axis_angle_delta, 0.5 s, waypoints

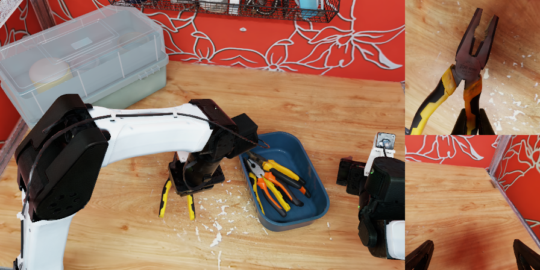R 356 -341 99, 88 -31 -37, -25 -95 21, 95. L 255 72 73, 10 24 -97, 48 -86 -16, 15. Camera -109 1 724, 62 7 -78, 13 -99 1

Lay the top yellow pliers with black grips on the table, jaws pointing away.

right position: 0.0 0.0 0.0
left position: -6.7 20.6 -0.2; rotation: 0.17 0.16 -0.97 10.5; gripper: 0.0
